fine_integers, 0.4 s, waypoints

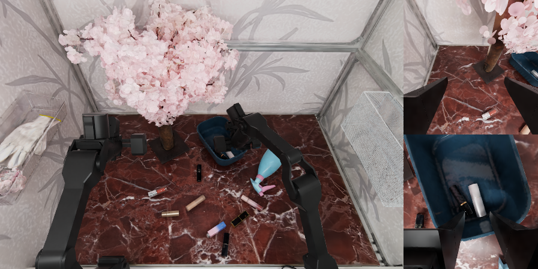R 475 -80 81, 27 14 -95, 20 -98 -9, 39. L 353 306 290, 78 0 -62, 1 -100 2, 86. Camera -113 56 874, 64 -1 -77, 0 -100 1
47464,-8019,8080,-29770,-2747,-4300,3872,35250,30596,29016,28206,237,13580,8600

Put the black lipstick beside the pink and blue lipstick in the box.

46368,-7828,9982,-29489,1112,-3973,3816,35248,30596,29032,28204,231,13588,8600
